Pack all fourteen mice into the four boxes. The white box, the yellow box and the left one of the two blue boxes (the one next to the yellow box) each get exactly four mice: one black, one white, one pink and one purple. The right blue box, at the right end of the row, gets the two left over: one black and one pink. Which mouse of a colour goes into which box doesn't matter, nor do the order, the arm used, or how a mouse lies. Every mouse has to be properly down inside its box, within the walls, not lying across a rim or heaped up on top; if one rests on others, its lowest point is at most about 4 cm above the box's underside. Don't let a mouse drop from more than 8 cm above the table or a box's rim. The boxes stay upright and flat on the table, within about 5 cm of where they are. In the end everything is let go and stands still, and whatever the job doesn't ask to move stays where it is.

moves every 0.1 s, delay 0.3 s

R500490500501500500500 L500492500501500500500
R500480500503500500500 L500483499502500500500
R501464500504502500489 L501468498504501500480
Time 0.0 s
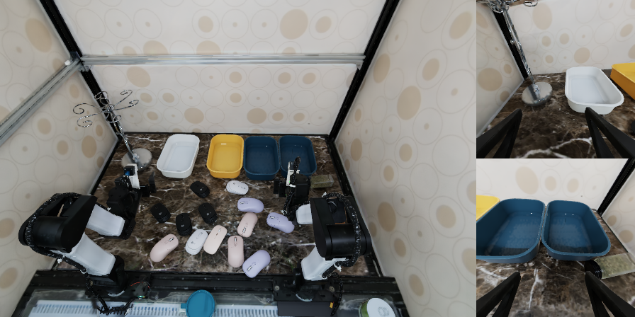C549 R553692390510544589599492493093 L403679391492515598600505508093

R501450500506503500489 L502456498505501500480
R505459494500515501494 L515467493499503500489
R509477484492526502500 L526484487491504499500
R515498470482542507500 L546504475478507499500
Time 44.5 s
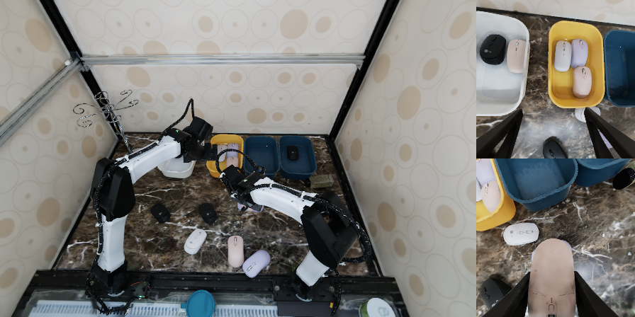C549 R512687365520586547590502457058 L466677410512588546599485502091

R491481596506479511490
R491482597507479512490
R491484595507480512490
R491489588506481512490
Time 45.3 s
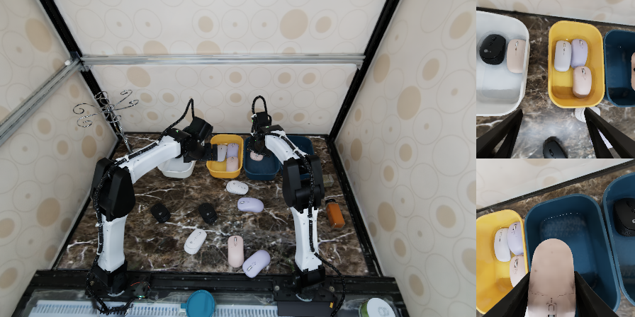C549 R522684428495586551597517481058 L466677410512588546599485502091

R489492502500493504490
R488490498501495503490
R489489501502496503490
R489487503503497503490
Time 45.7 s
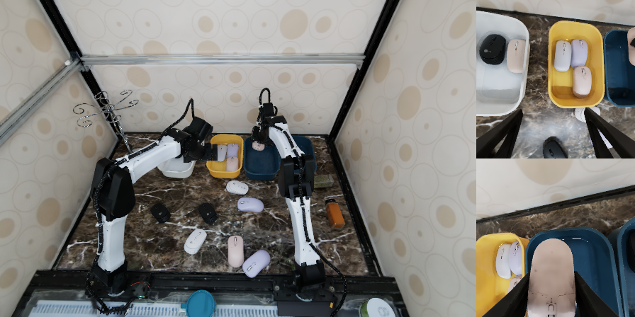C549 R525686442488585551597521488058 L466677410512588546599485502091

R489487504504497503490
R490489504504498503490
R492494503503498502490
R493494503502499502490
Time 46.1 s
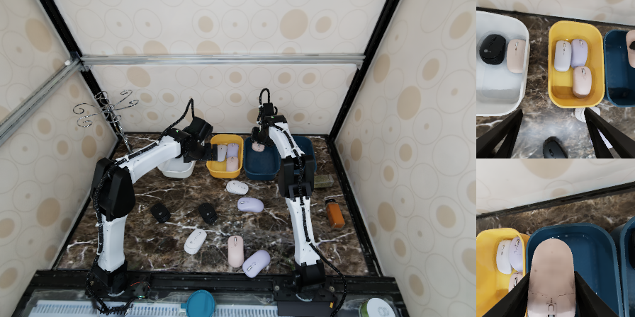C549 R524686441486586549597521490058 L466677410512588546599485502091

R495495502
R497495502
R500498502
R501499501
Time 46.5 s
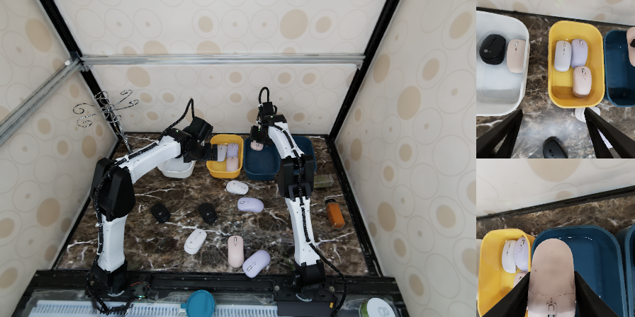C549 R522685441483585550597524492058 L466677410512588546599485502091

hold
hold
R501502500
hold
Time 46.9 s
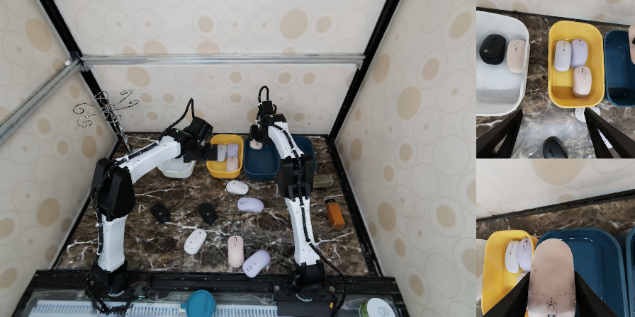C549 R522684442483584551597524493058 L466677410512588546599485502091

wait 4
R501507501500499499490 L500500492498502500500
R500512502 L499501483497504501500
R499526503500498499490 L498500459494508502493
R498540504499497499490 L498494439492513503493
R498548504499496499490 L500483421492518503500
R497547507501496500490 L501477414492520503500
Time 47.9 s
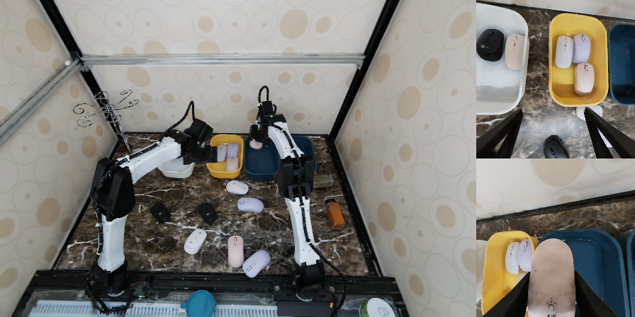C549 R521684442483584551597524493058 L465681407511590542599486502090

R497540506502496500490 L498489409490521505500
R498533506502497500490 L495503407488520507500
R499521506503497500490 L493520405487520509500
R499514505502497500490 L492527405487520509500
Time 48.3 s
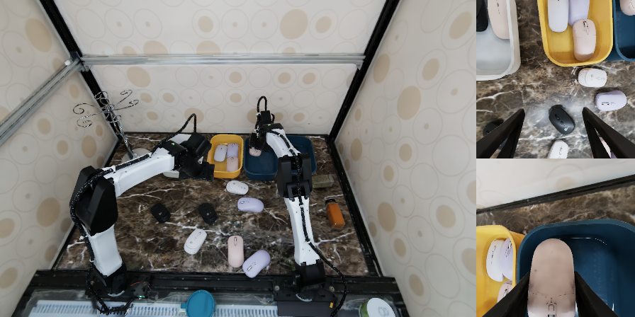C549 R521698442482585549597524493058 L464681384513594531599490488085

R500509502 L492526412489518509500
R501508500 L493521420490516508500
R501507499500498499514 L495511442493511505500
R502507499500498499508 L495505459495506503500
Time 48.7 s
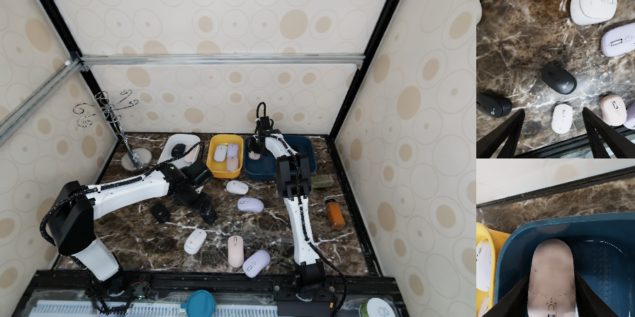C549 R520704444481585550597524495058 L462690352507599514595497468085

R502499497500499499505 L496498479
R502492495 L496494489
R502467493501500499500 L497492494
R502441492503500499500 L497492495
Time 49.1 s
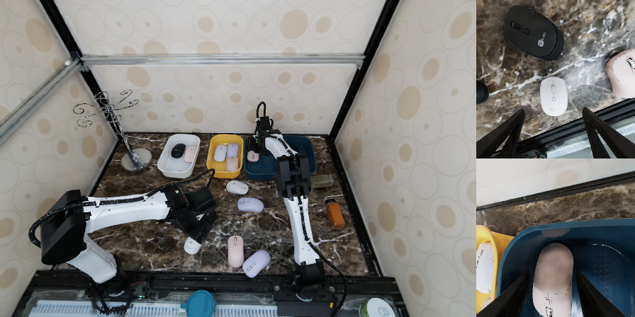C549 R520704445481583552597525496066 L461697334502600506589501454085

R500414485504496498500 L497492495
R496389481506491498500 L497492496
R489395461503477495506 L496493496
R482417440497463491506 L497496497
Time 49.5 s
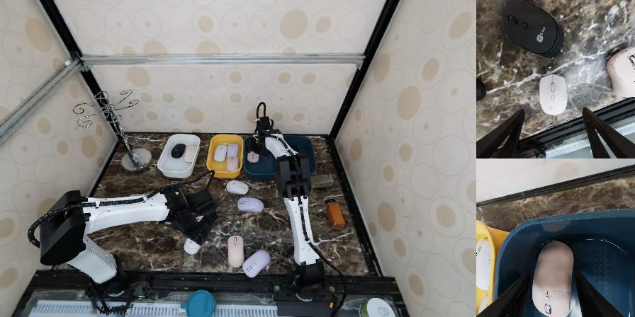C549 R521702443481585549597524496065 L461697333502600506589501455085

R475462418489449484500 L498499498
R470495407485440479500
R469518399485436475500
R471522397488433475500
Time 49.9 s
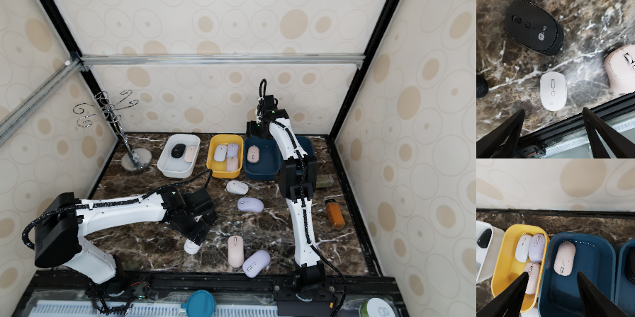C549 R518672438475582552597519517070 L460695332503600506589500455085

R475513404493436477500
R479502417500440480500
R488520439503453484500
R496544457504465488500
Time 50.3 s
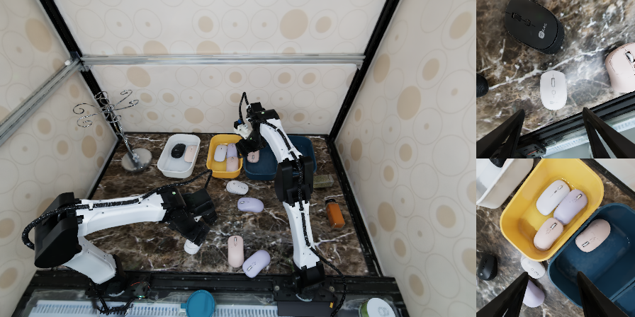C549 R507679412472594520573507568070 L460695332502600505589500455085

R502537480504480493500
R502518496505489497500
R500495506507495500500
R502491503504497500500
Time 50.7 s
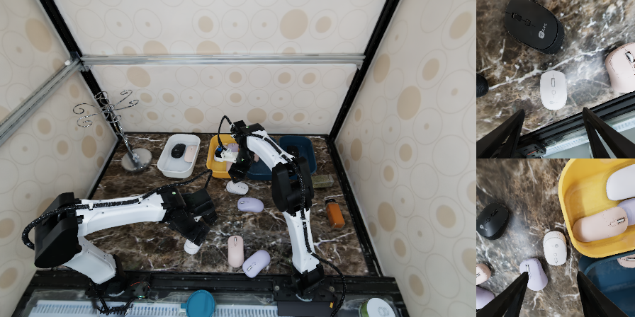C549 R500689392480598505534502594070 L460695332502600505589500455085

R505492497
R506492495
R505493494
R504493494
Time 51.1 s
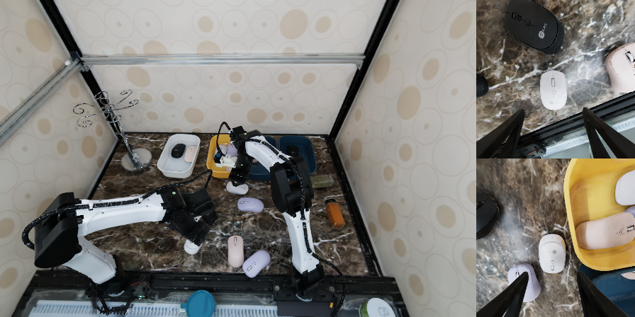C549 R499693394480598509529497596070 L460695332502600505589500455085

R503494495
R502497496
R501500498
R501502499
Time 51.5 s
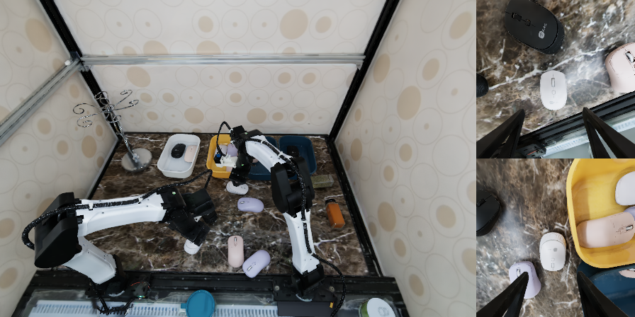C549 R500691393480598509527496596070 L460695332502600505589500455085

hold
hold
hold
hold
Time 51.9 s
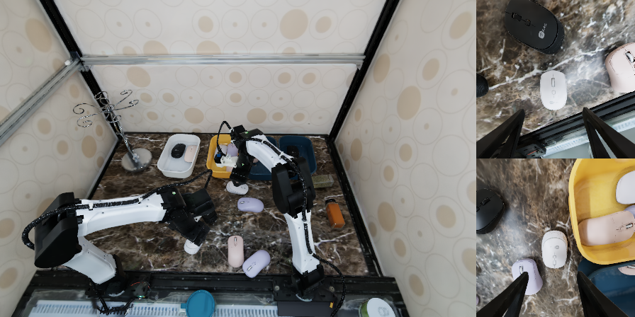C549 R500690393481598508527497596070 L460695332502600505589500455085

hold
R499508500 L500506500
R499515500 L500512500
R499531501 L499526500500498500500
R499541503 L498538499
R497544505 L499540500500497500500
R496543507 L503535502501497499500
R495535509 L506523504502498497500
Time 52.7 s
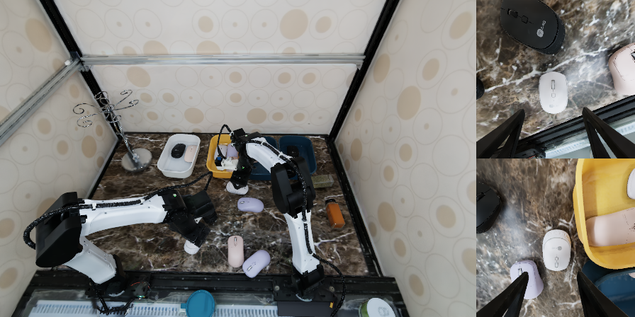C549 R501695391482598507527498596070 L460699332502600505590500456085

R496530508 L507515504502498497500
R497521506501500500495 L505508503502499498481
R498516504501500500495 L502505501501499499481
R499514502 L499504500500499500490
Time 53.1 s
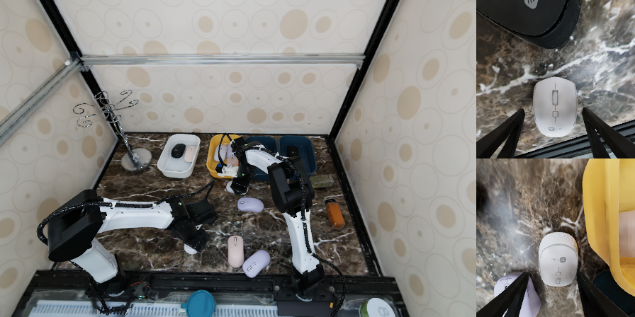C549 R501705391481598508527497596070 L459709331501600505590501457085

R500513501 L498504499
R500512501 L497504499
R500512501 L497504499
R500511500498500499479 L497503499500499501478
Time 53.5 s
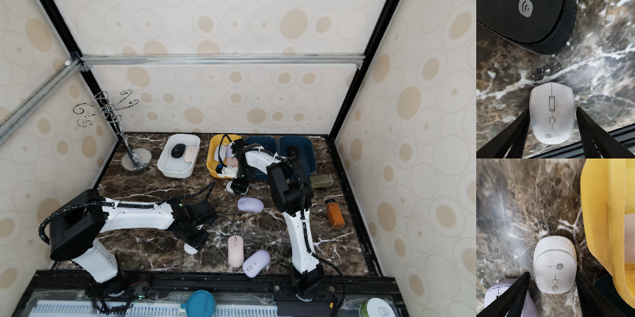C549 R500706392480598510527496596066 L460710332503600506590500457067

R501508499498500499479 L498501499500500501478
R501503499499500500488 L499500500500500501487
R500503499499500500488 L499500500500500501488
R500503499499500500488 L499500500500500501488
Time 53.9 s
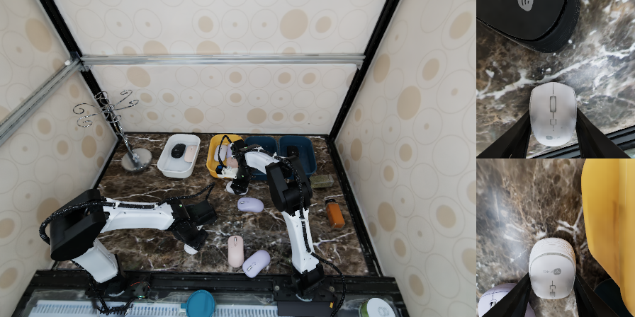C549 R500708393481598510527496596058 L460711332503600505591500458058

R500503498
R500503498
R500503499
R500503499
R500503499
R500503498
R500503498
R500503499
R500503499
R500503499
R500489498 L500490501
R500476498 L500481502
R500444498 L495459514501498500490
R501414498 L491439526503497499490
R505403509503507502490 L479438549505495500490
R513408514504513504490 L467447565505494502490
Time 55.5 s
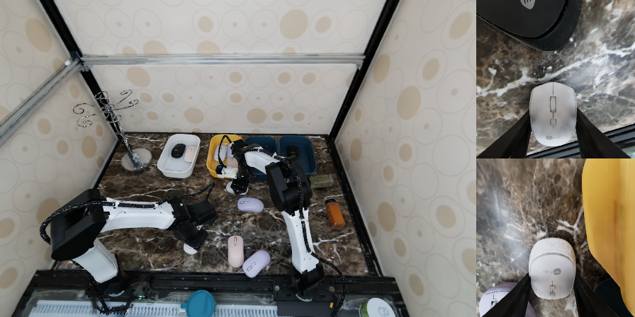C549 R501707392481598508527497596058 L459709331500600504591502458058

R528434525505527506490 L456467573504494506490
R541452540507539508490 L454479575503495508490
R548465556511550509490 L457485576502497508490
R548465569516555509490 L460484578503498507490
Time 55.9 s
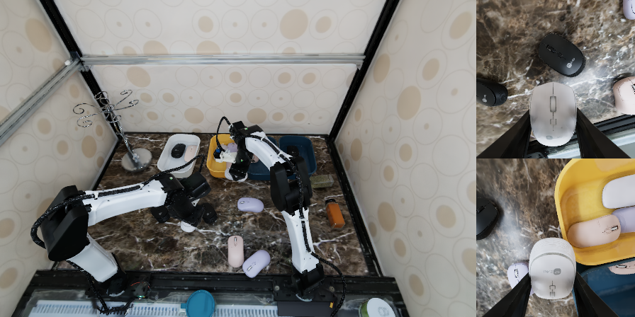C549 R500686398480597512532495594058 L456692349502600509595501469058

R545471580521558507490 L461482580504497506490
R545478585523559505490 L461481580505497506490
R545484581524557503490 L460483579504496506490
R545485578524555501490 L459485578504496507490
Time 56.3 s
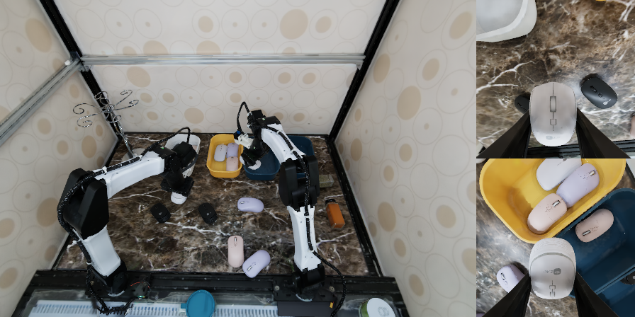C549 R516682412484596525571494570058 L443689376493599511598509480058

R537480561522544500490 L460488573503496507490
R529474548520535499490 L461491567502496507490
R520468527515523500490 L469496547500497506490
R513464517513514500490 L476500529498498505490
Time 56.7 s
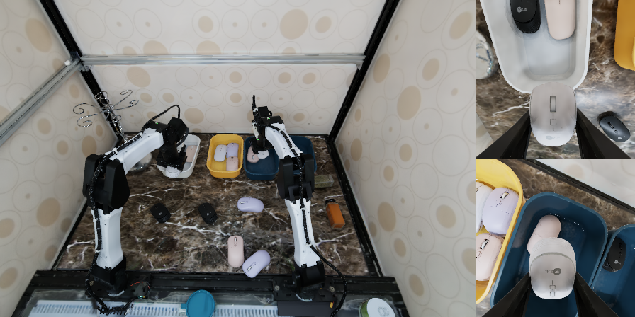C549 R528689432503591541596486524058 L432686405487598515598514489058

R510464509510509500490 L484500506496500504490
R508466507509506499490 L490497498497501503490
R507466507509505499490 L493494495498502502490
R507466508509504500490 L495492498
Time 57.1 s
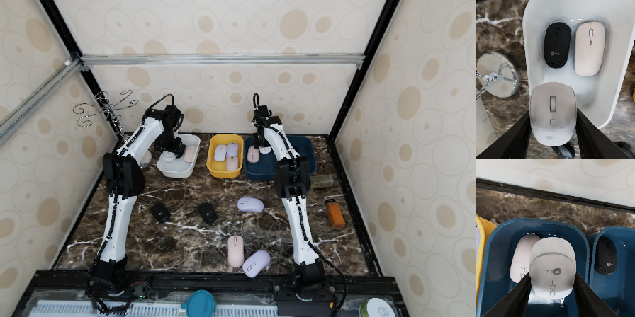C549 R532690440513588546599484504058 L424687423483597518598518496058

R505468507508503500490 L495492501
R504471506507502500490 L496492502
R503477503505502500490 L497492502
R501485500503501500490 L498492502
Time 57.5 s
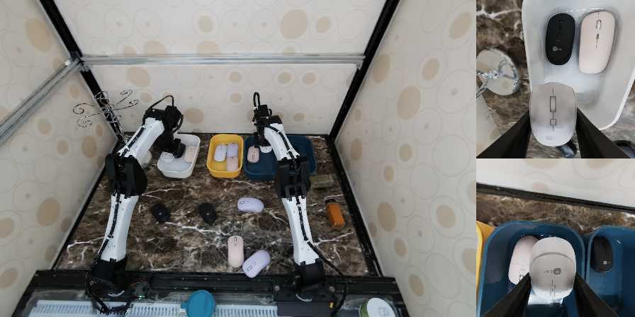C549 R533689440515587547598483501058 L423688422480597513598520495058

R500489499 L499492502
R500492499 L499492502
R499496499 L499493502
L499493502
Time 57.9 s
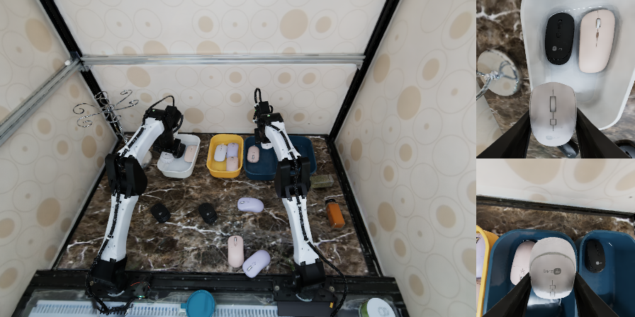C549 R534684442517585551598482497058 L422688422480597513597521493058

R499505499 L499494501
R499506499 L499494501
R499506499 L500494501
R499505500 L500495500
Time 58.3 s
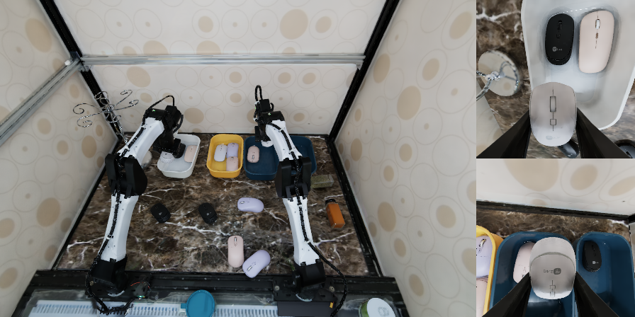C549 R534681442516583553598483497058 L422688422480597514597521493058

R499502500 L500497500
R499502500
R499502501 L500502499
L500503499
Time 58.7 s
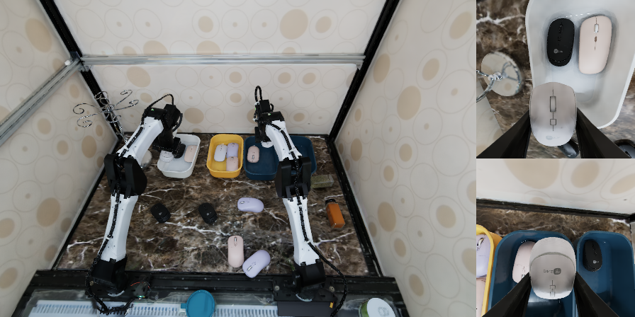C549 R534682441517584552598482497058 L422686423480597515598521493058

L500503499
L500503499
L500503499
L500503499
L500503499
L500503499
L500503499
R500503500 L500503499
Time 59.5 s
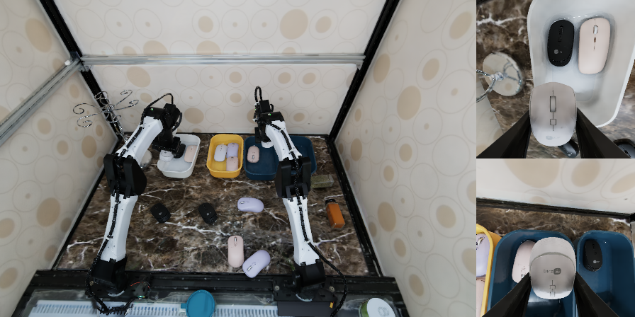C549 R534682441517584552598482497058 L422685423480597516598521493058

R500504500 L500503499
R500504500 L500502499
R500504500
R500504500
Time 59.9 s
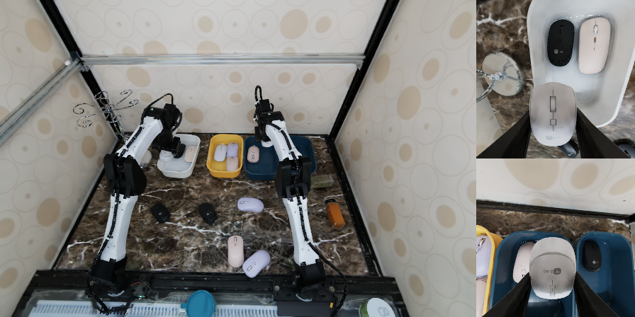C549 R534681442516584552598482497058 L422686423480597516598521493058

R499503500
R499509500 L500506500
R500514499 L500511500499500500490
R501529499496501500490 L500524500498499500490
R501534498495501501490 L501530503499498499490
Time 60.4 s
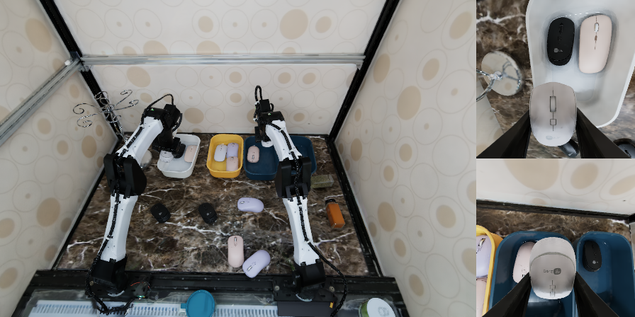C549 R534681442516584552598482497058 L422686422480597515598521493058

R500533501495502501490 L501539504498498499490
R500546500493502501490 L501540505499497499490
R501550498492502501490 L502537508501497499490
R501545498494502501490 L502539506
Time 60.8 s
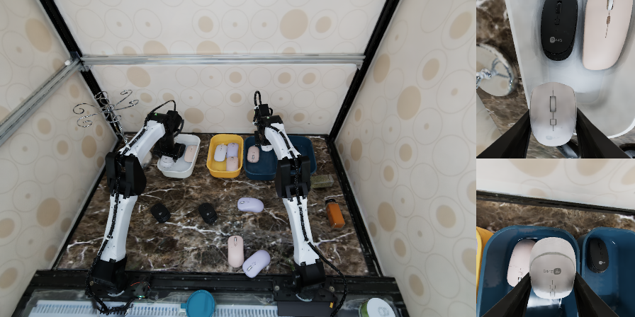C549 R534688441517585549598482498058 L422695420479597509597522492058

R501529499495502501490 L502533505
R502520500495502501490 L502528505
R502514500496502501490 L502520506
R503512495495502501490 L501517504
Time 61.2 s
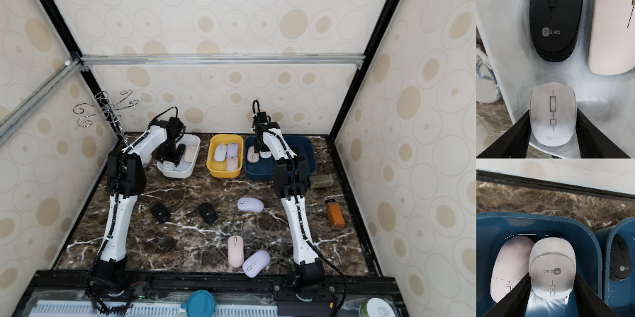C549 R534700441517588543598482498058 L421703420478597508597522493058

R502510492495501501514 L501516502499499499514
R502508493496501501510 L501516501498499499509
R502508494496501501506 L501515500498499499505
R500508494496501500500 L501515499
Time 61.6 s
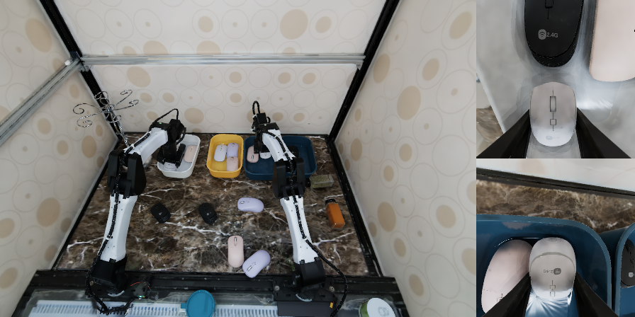C549 R534703442517589543598482497058 L422705421479597510597522493059

R500507494496501500500 L501514499
R500507496 L501512499
R501506496 L501508498
R500496498500500500500 L501504498
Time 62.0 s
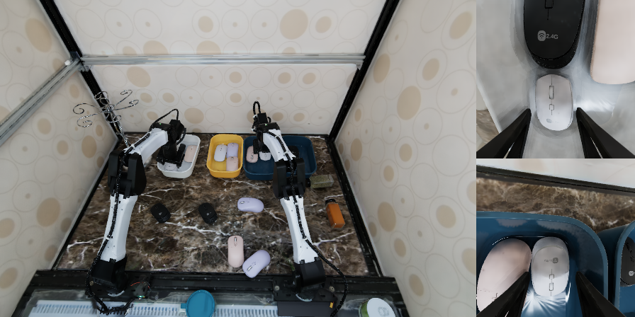C549 R534703442517589542598483497066 L422706422479597510597522494066

R500486499503499500500
R500462499507498500500
R499436501513498500500 L501498500
R498410498517494500500 L501488501501500500500
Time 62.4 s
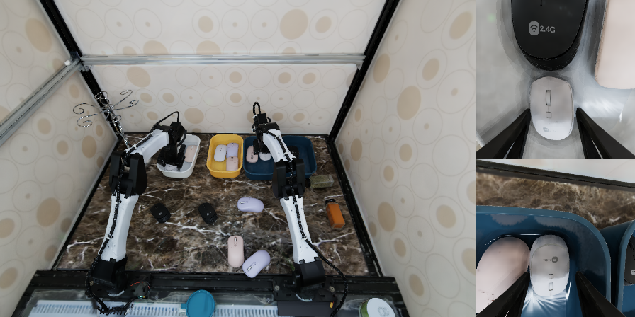C549 R535704441518590540598483496066 L422709421479597508598521494066

R497392496522491501500 L500478501503500500500
R494404477518481502518 L503452501506502499500
R490424461513472503518 L506426501510504499500
R487453442505462502510 L522405494513512497500
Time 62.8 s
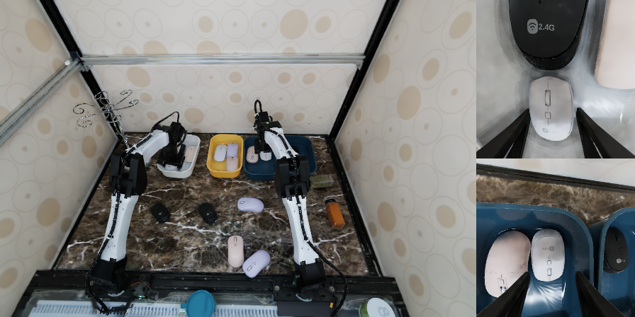C549 R535696437517589542598483497066 L422709421479598508598521494066

R482471433501456501500 L538394487516520495500
R482481427498452500500 L562415472513531493517
R482483423498450499500 L580446459507540493517
R481483420498448498500 L588477453501545494510
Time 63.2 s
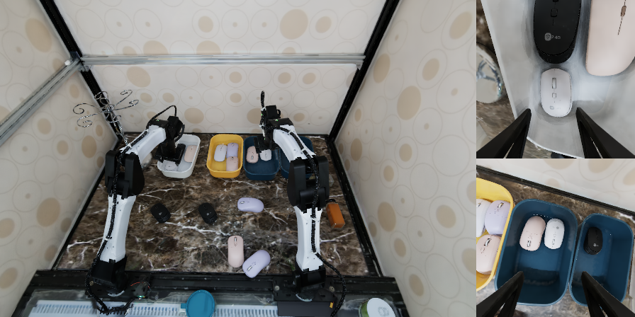C549 R533678421503587548597486521083 L423696420481597514598520493066

R482485415496448497500 L590491457501546494500
R482488411496447495500 L588492459501545493500
R484492408495447494500 L587487460503545491500
R483500403495447492500 L588488460503545490500
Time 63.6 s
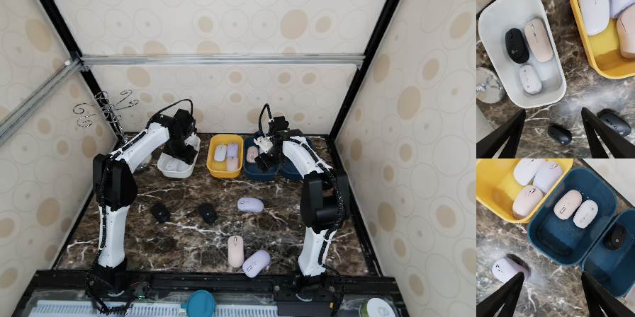C549 R530676397483591538578489562083 L445681406494597522590515459082

R483504402495446492500 L588494458502545490500
R485515401496447491500 L589507456501545491500
R488522403496448490500 L590521455499546492500
R490531404498449489500 L587529459498544493500
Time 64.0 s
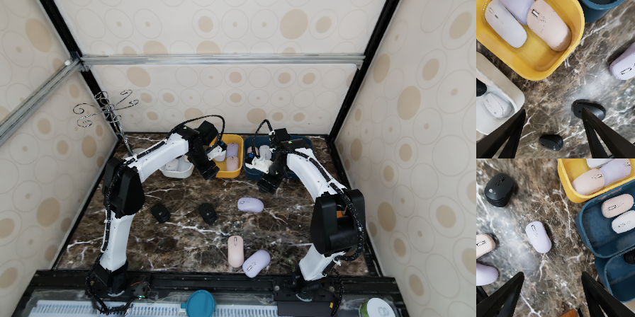C549 R525675372475594521540490591083 L471683391509598518565508425083

R493535408500450489500 L583529461497542493500
R496533416502453490500 L565516471498533493500
R496528426504458491500 L548504478499526494500
R497519449505469494500 L525495486500517496500
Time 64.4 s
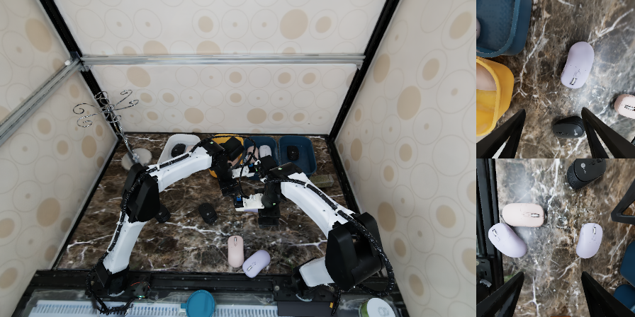C549 R518683342478597502487495599083 L496692375519598507528501404083

R499513466505478496500 L512493492500511497500
R501506486504490499500 L505494494500507498500
R502502495503496500500 L505494495500505498500
R502500499 L505494496500504498500
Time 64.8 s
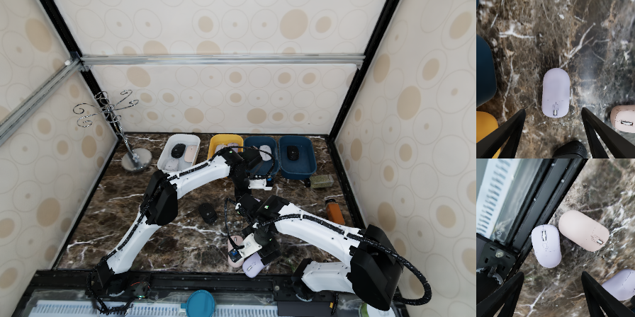C549 R515692318488599494445499583083 L509696369524597501506499400083

R503500499 L505494496500504498500
R503500498 L505494498500503498500
R503500498 L504495499500502498500
R503500498 L502497499
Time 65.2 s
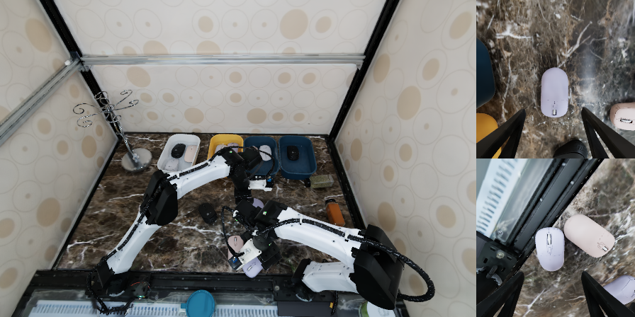C549 R514693316490599495441498581083 L509696369524597500503499400083

R502500498
R501501498
hold
hold
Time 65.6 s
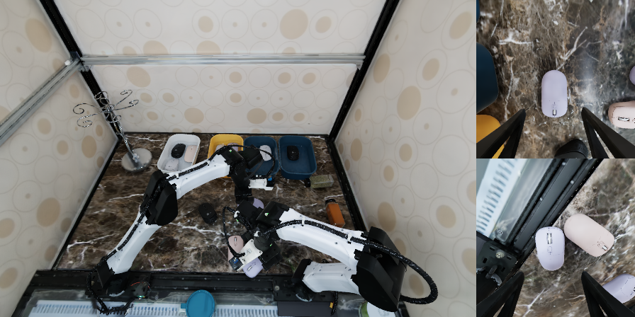C549 R515693316489599496441496581083 L510695368526597499501499400083

hold
hold
R501506500500499500500 L499507500
R501512500500498500500 L499513500
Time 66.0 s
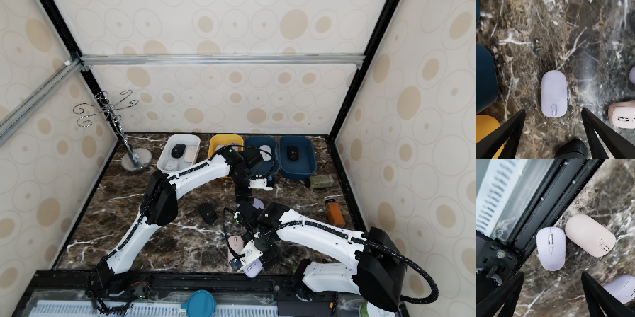C549 R515693316489599496440497580083 L510695368526597499501499400083

R502525501501496500500 L500526500500501500500
R500534502501494501500 L502534501
R498535504501494501500 L504534503
R495532506502496502500 L506530505503501497500
R492521508503497504500 L508520506503501496500
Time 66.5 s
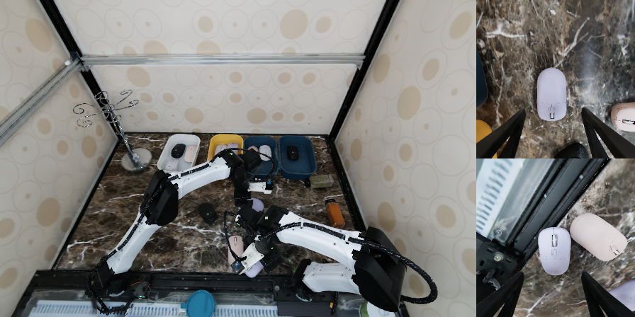C549 R517698314491599495439498579083 L509700367524597497501497400083

R492515508503498504500 L507516506503500497500
R492508507502499503481 L505511505502500498482
R494504505501499502481 L504508503501500499482
R497502504501499501490 L502506502501500499490
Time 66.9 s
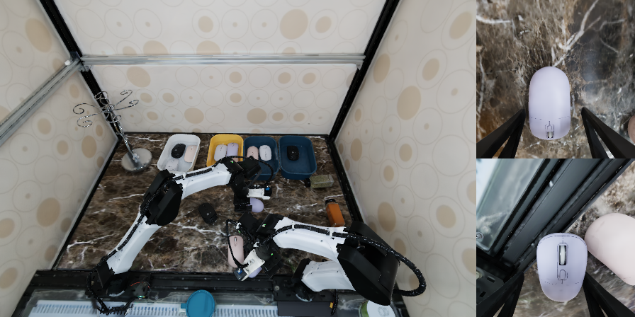C549 R518707314492600495436499577083 L509709367524597498500498400083

R499501503 L501506501
R499501502 L501505501
R500501502 L501503501
R500501501500500500478 L501502501500500500478
